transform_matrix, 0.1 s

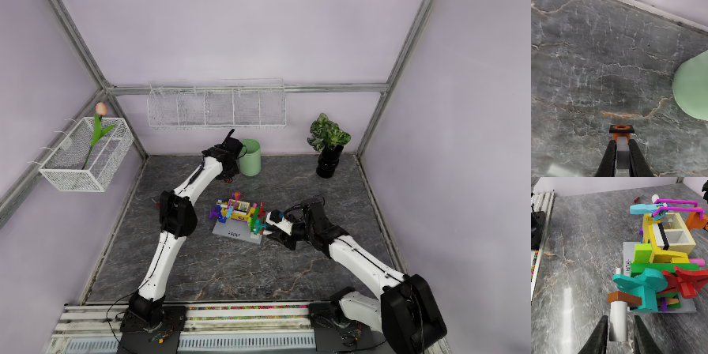R 230 -81 147, 22 84 -50, 97 -25 -1, 26. L 549 113 92, 47 18 -87, 35 -94 0, 9. Camera -117 -55 878, 63 -1 -77, -2 -100 0
right matrix: 0.130 0.968 0.215 0.230 0.480 -0.251 0.841 -0.081 0.868 -0.006 -0.497 0.147; gripper: 0.026
left matrix: 0.811 0.353 0.466 0.549 0.305 -0.936 0.178 0.113 0.499 -0.002 -0.867 0.092; gripper: 0.009

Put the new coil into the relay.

right matrix: 0.131 0.968 0.216 0.230 0.480 -0.253 0.840 -0.081 0.867 -0.006 -0.498 0.147; gripper: 0.025
left matrix: 0.844 0.237 0.481 0.506 0.202 -0.971 0.124 0.096 0.497 -0.007 -0.868 0.152; gripper: 0.000
